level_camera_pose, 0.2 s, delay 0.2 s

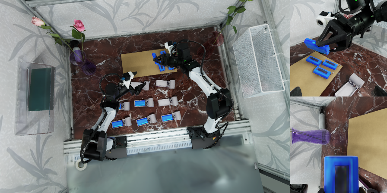R 70 929 372, -86 46 22, 49 86 11, 37. L -33 890 247, 80 12 58, 59 -22 -77, 86. Camera 1103, 0 99 16, 100 0 0
R517732343414546522549586511037 L492723312580512558559478423086

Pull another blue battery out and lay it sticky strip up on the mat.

R518745349438572530578559520000 L485733301562548562578470445086
